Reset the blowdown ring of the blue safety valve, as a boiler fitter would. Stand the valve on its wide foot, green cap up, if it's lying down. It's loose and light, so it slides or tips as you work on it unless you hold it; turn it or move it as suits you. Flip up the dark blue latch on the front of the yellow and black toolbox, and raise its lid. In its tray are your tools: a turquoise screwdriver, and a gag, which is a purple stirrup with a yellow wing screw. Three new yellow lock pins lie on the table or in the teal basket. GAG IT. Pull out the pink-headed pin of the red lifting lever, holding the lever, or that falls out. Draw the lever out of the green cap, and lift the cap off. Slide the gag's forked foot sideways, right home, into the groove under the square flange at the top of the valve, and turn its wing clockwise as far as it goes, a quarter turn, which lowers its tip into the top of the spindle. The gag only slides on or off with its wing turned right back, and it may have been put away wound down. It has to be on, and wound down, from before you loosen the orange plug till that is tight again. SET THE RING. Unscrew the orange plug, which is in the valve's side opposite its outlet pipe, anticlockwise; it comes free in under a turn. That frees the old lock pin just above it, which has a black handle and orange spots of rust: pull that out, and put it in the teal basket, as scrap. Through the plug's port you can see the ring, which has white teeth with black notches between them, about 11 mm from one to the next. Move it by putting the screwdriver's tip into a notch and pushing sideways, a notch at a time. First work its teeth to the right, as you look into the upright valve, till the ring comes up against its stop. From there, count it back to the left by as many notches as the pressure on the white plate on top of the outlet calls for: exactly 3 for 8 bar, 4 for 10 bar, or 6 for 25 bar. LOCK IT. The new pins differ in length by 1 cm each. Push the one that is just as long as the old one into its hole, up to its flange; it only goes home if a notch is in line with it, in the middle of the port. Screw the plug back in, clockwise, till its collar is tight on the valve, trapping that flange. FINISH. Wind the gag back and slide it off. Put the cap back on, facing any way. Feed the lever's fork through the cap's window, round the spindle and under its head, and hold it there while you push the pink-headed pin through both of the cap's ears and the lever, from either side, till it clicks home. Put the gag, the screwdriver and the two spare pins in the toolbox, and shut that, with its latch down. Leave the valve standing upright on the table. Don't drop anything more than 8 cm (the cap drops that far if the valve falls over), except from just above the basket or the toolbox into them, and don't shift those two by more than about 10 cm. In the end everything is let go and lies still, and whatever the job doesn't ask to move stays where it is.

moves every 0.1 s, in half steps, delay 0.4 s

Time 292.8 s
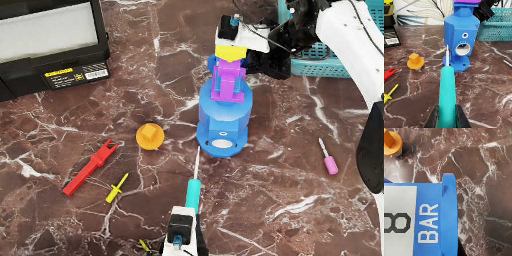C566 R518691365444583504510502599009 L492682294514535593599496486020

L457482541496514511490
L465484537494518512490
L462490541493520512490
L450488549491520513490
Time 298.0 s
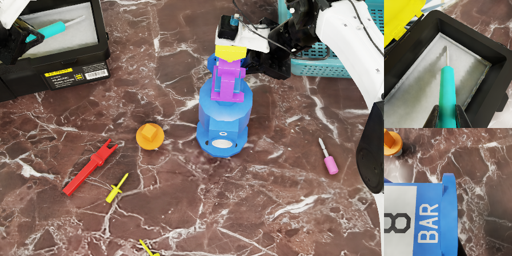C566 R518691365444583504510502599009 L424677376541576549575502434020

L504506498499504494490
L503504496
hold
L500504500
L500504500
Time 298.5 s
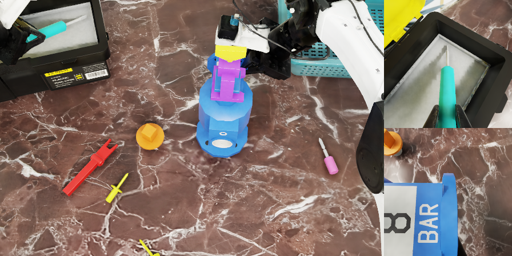C566 R518691365444583504510502599009 L425677376543575550575501433020

L500506500
L498506501
L500506500
L498504501
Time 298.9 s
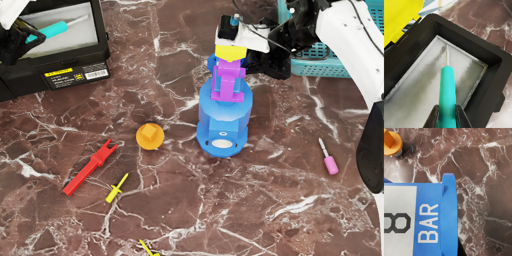C566 R518691365444583504510502599009 L425677376545574549574500432019

L500502500
L500500500
hold
hold
L499498498501500502515
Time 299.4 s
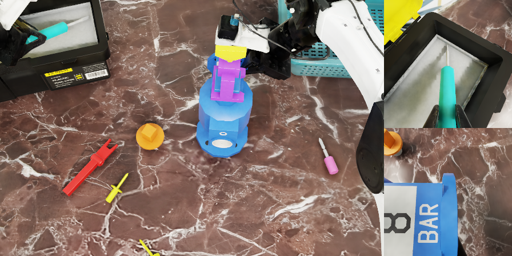C566 R518691365444583504510502599009 L425677376545575549574500432019

L499498498501500502515
L500498500501500502513
hold
hold
hold
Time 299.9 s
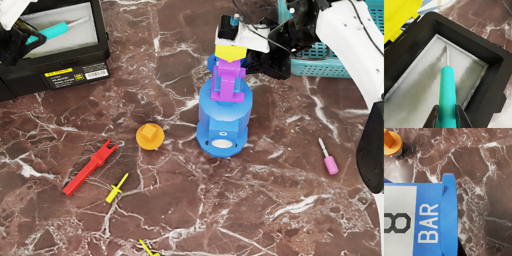C566 R518691365444583504510502599009 L425678376545575549574500432026

hold
hold
L499472498
L499444498
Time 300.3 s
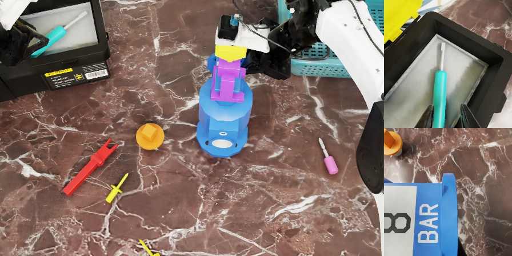C566 R518691365444583504510502599009 L425678376545575549574500432033

L499446498
L501464497
L529472477498498496500
L556454464500496496500
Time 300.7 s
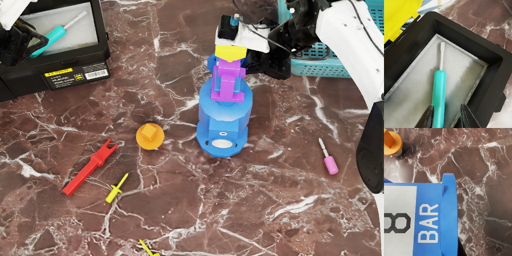C566 R518691365444583504510502599009 L425676376545575549574500432033

L558464441504494494500
L556472428508494494500
L539492424511492495500
L519496457510490497500
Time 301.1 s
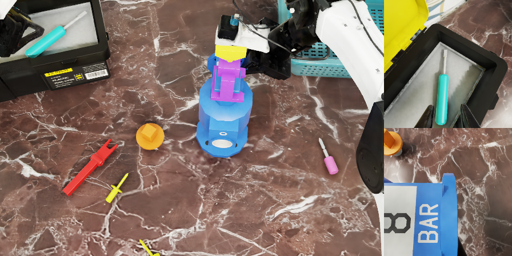C566 R518691365444583504510502599009 L426671376544575549574501433033

L513504463512490497500
L517510461513492496500
L523520438512494497500
L519504457512494497500
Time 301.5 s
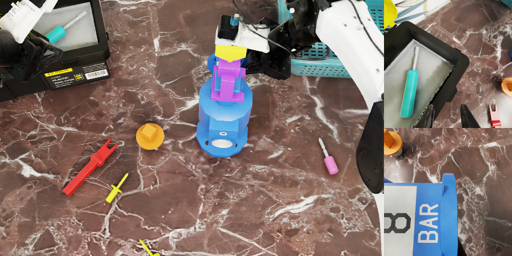C566 R518691365444583504510502599009 L435670363546574549574498433033

L517500463516494497500
L515508462516494497500
L518524440512494497500
L516512459512494497500
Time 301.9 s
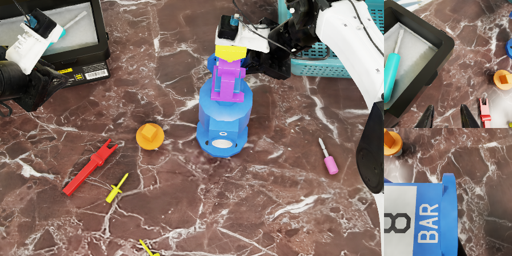C566 R518691365444583504510502599009 L437676353545574550576497435033

L515510462514494497500
L514514460514494497500
L518526440512494497500
L513516458512494497500
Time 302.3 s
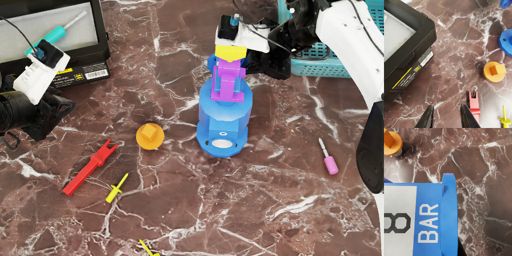C566 R518691365444583504510502599009 L440681343545573552577498436033

L513514463512494497500
L514516460513492496500
L517528443511494495500
L512520456511494495500
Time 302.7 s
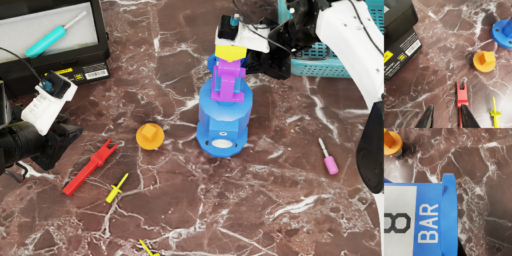C566 R518691365444583504510502599009 L443686333545571553577499436033

L510518462512492497500
L511520459512492497500
L514530447511492495500
L509522460509492496500
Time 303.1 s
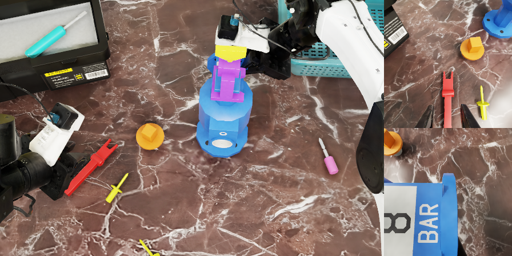C566 R518691365444583504510502599009 L445692323546570555578499437033

L508516470509492496500
L507512477509492496500
L506514475509492496500
L503512479507492497500
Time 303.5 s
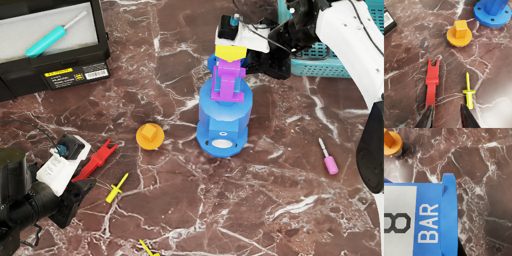C566 R518691365444583504510502599009 L448697314546568557578500437033

L502508486506492495500
L502506490506492495500
L503506492505494496500
L503506492505494497500
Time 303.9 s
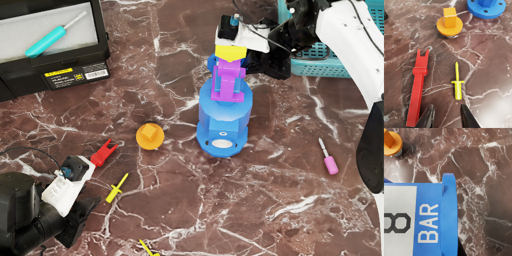C566 R518691365444583504510502599009 L449701308546567558578501438033

L501504493505494497500
L500506491505494497500
L500504496505494497500
L499502498503494496500
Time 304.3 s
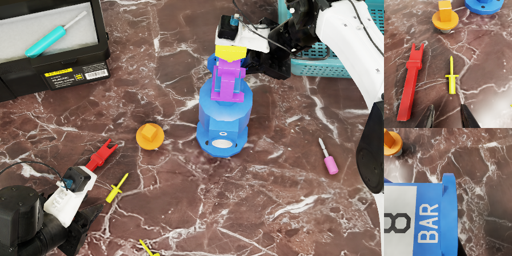C566 R518691365444583504510502599009 L450703305546566559579500439033

L499500503503494496500
L497500504503496496500
L497498504
L510512515504498498493
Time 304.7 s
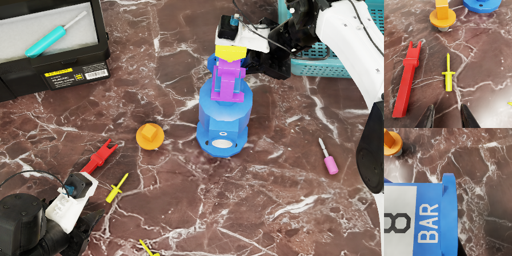C566 R518691365444583504510502599009 L450703303545566560579501439033

L522520523504500498493
L526524530504500498495
L520510528507498497500
L517492536514496493500
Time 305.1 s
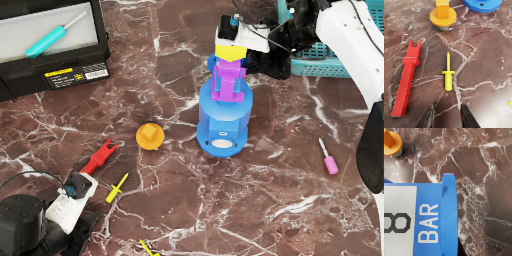C566 R518691365444583504510502599009 L450704303545565561580501440032

L518484538516498492500
L515494531511498495500
L511492523509498496500
L514488524511498495500
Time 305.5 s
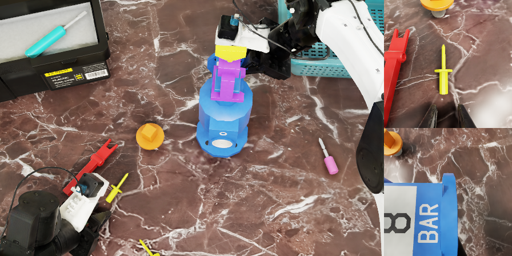C566 R518691365444583504510502599009 L453710304544569557579499439026

L514490524509498496500
L513498523507498497500
L512496525507498497500
L509494522507498497500
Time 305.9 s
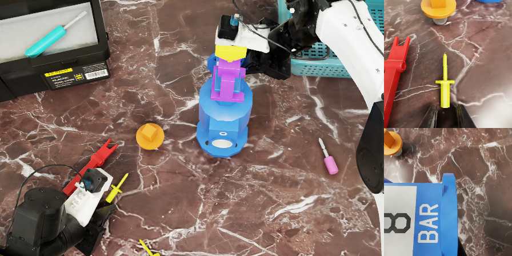C566 R518691365444583504510502599009 L454711307545567559579500439026

L505494515
L504494509
L503494507
L502494508
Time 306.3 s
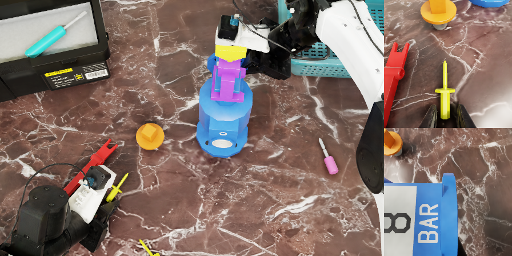C566 R518691365444583504510502599009 L456712309546565560580500439026

L502494508
L502494508
L502494508
L503494505
L502496504
hold
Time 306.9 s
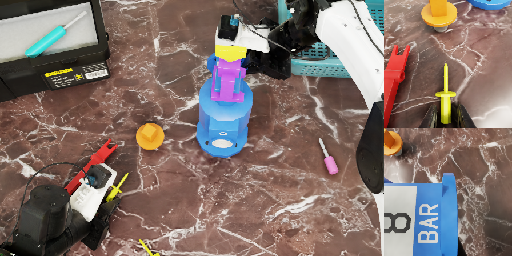C566 R518691365444583504510502599009 L456712310546565561580500440026

hold
hold
L500500500500500500473
L500500500500500500473
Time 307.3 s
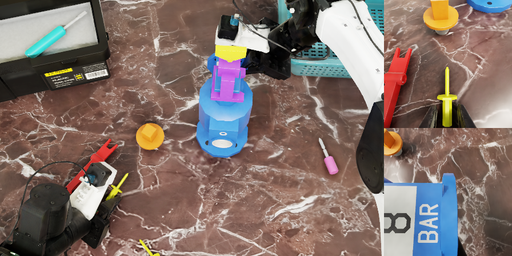C566 R518691365444583504510502599009 L456711310546564562580501440026

L500500500498500501490
L500500500498500501491
L500500500498500501491
L498504496498502501491
L497506495
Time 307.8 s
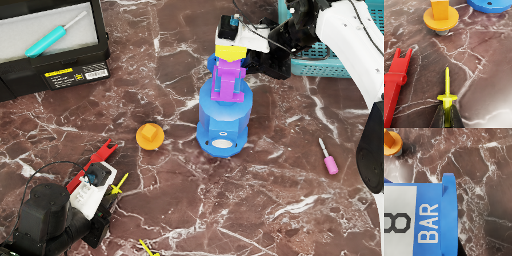C566 R518691365444583504510502599009 L456711311546564562580501440009

L497506495
L499494494
L499484494
L492452479498500501491
L485426465
L510432462493490503491
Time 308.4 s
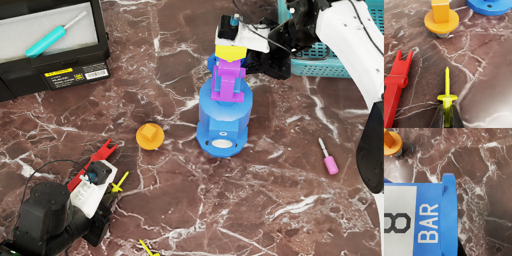C566 R518691365444583504510502599009 L457711311546564562580501440009

L535466458479482508491
L552502461466474512491
L521518479471468514491
L519498498483460511491
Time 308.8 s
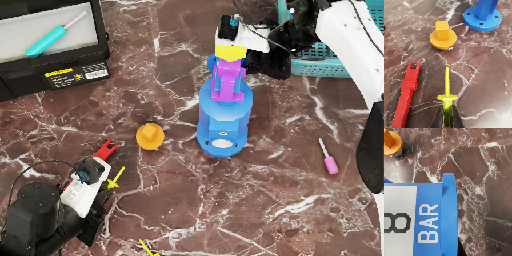C566 R518691365444583504510502599009 L457698310548557566580502440009

L529482504488458508491
L553470503489458505491
L537474507493464503491
L532476507494460505491
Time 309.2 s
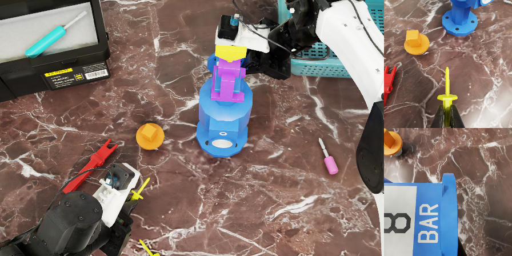C566 R518691365444583504510502599009 L468695303545567560581498441009

L532480502493460508491
L551474500491460509491
L536480500493468508491
L529482499493466508491
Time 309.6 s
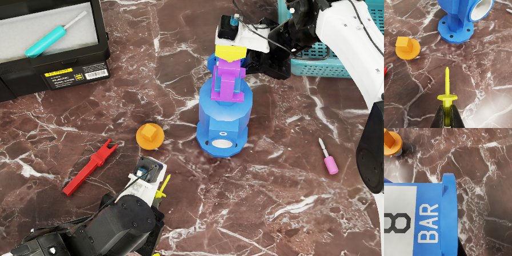C566 R518691365444583504510502599009 L479690302536571561588497452009

L528486498492464511491
L547480495491464513491
L531486496493470512491
L522488496494470514491
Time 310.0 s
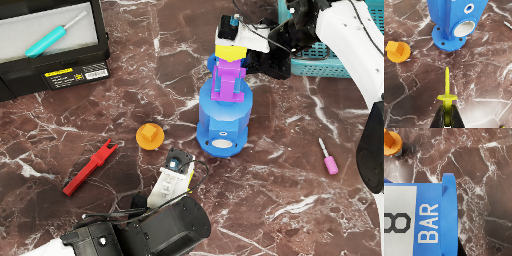C566 R518691365444583504510502599009 L490685302528574561593495464009

L513490496493470517491
L519490498494474516491
L502498508498480514491
L479508521501486515491
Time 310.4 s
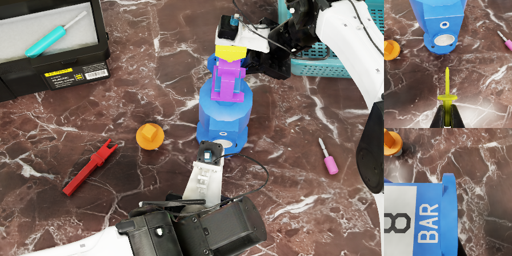C566 R518691365444583504510502599009 L502680301520577560597494476009

L473512531501490515491
L480510536503494514491
L484508536503496512491
L486508531503498512491
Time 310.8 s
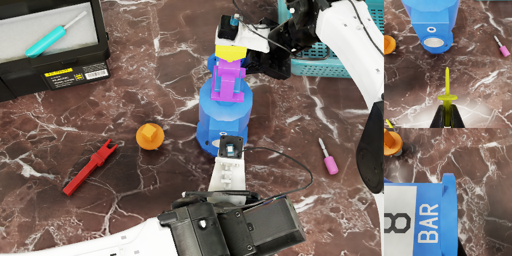C566 R518691365444583504510502599009 L508677300514580558599494485009

L491508527503500510491
L493508528503500510491
L496508529502500508491
L496508524502500508491
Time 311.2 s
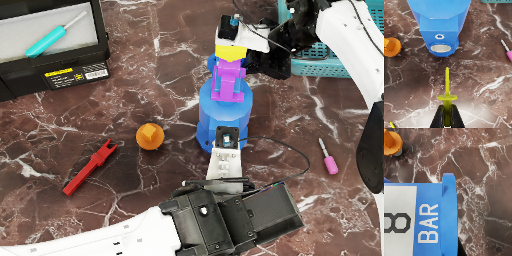C566 R518691365444583504510502599009 L507678304510580559599496488009

L498508519501500506491
L497508512501500506491
L498510510
L497510508503500505491
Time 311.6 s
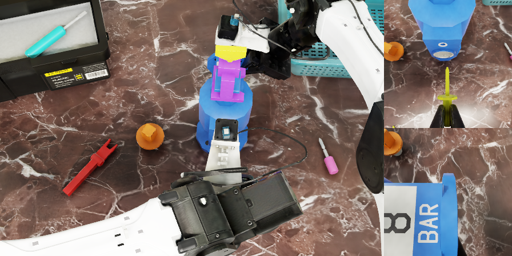C566 R518691365444583504510502599009 L506678307509580559599498489009

L497510508
L497508508
L495504507
L496502506
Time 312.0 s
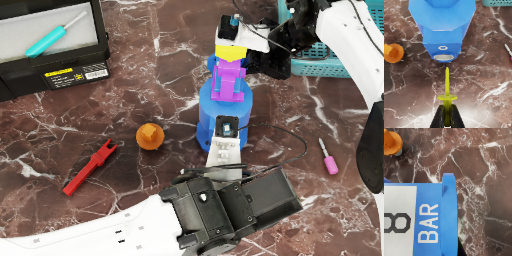C566 R518691365444583504510502599009 L506678308508580559599498488009

L495498504
L497498504
hold
hold
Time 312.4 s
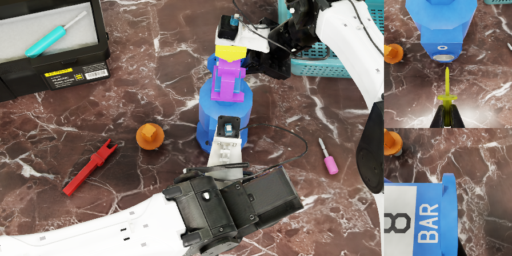C566 R518691365444583504510502599009 L506679308507580559599500488009

hold
hold
hold
L500500504
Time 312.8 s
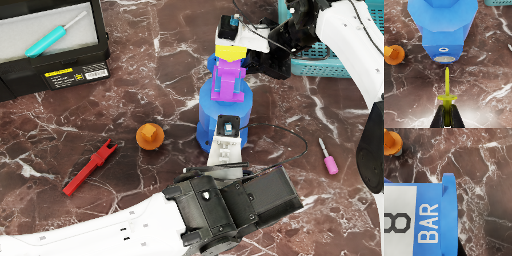C566 R518691365444583504510502599009 L506679309507580560599500488009

L499500512
L499500512
L502500513
L503500512498500501491
L504500509
L505498511
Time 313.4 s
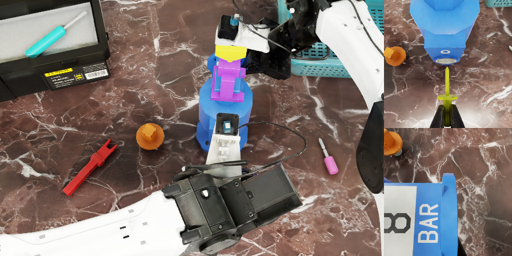C566 R518691365444583504510502599009 L506679310506580560599501489009

L503498512497500499491
L504498509
L504500505
L505500497
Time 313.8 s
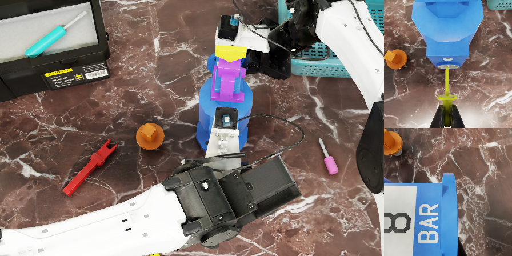C566 R518691365444583504510502599009 L505679312505580560599501490009

L506500495
L506500495
L506500495
L505502496
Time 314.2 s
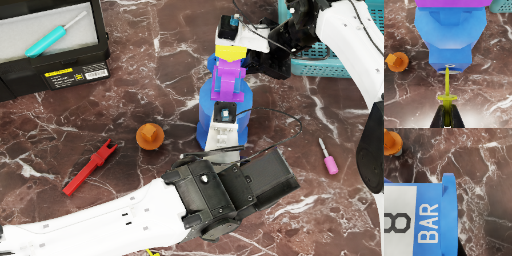C566 R518691365444583504510502599009 L505679314505579561600501491009

L505502496
L502502495
L501502497
hold
hold
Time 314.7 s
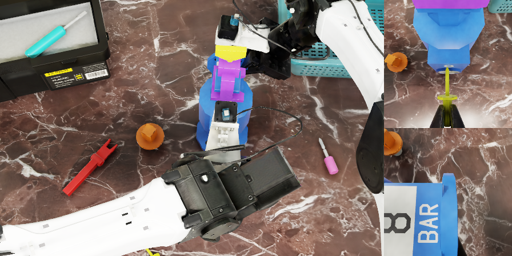C566 R518691365444583504510502599009 L506678314505580560600501490009

hold
L499500503
L499500507
L501502511
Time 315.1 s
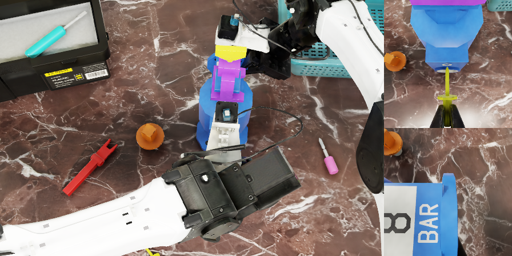C566 R518691365444583504510502599009 L506679314506580560599500490009

L501502515
L499502516
L502500517
L501498515
L500500513
L500502509
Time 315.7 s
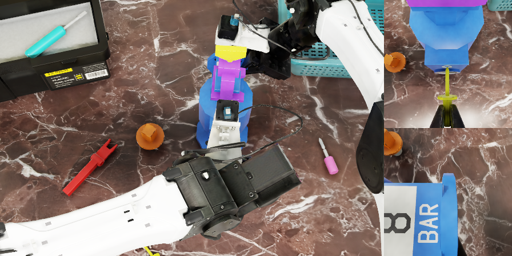C566 R518691365444583504510502599009 L506679314506580559599501489009

L501502506
L501502506
L501502506
L502502504
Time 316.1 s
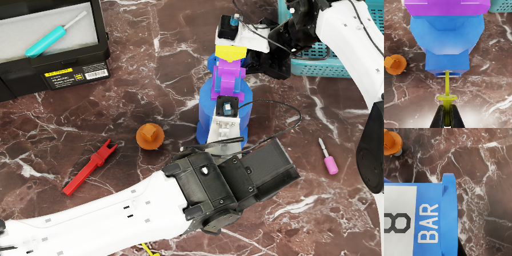C566 R518691365444583504510502599009 L506679316506580559599501489009

hold
hold
hold
L501502506
L502502513503498501491
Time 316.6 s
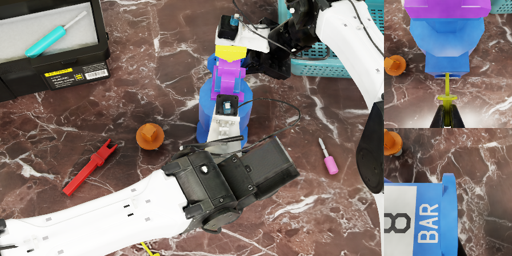C566 R518691365444583504510502599009 L506679316506580559599500490009

L502500517
L502500519
L502500519
L503500521
L503502521
L502502519
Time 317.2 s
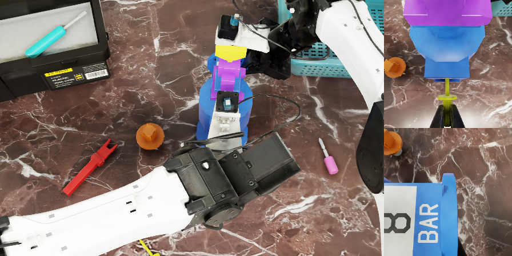C566 R518691365444583504510502599009 L506679318505580560600500491009

L502498517504502498491
L501494515505500497491
L503492514505500497491
L504492513507498497491
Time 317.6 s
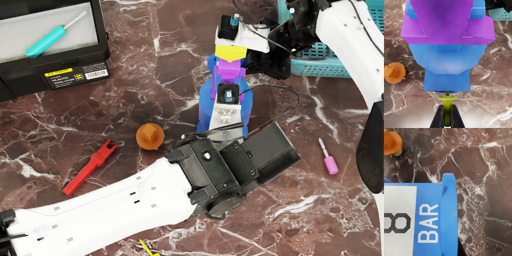C566 R518691365444583504510502599009 L507679322505579561600501491009

L502496508503498496491
L502500504501500497491
L500502500499500498491
hold
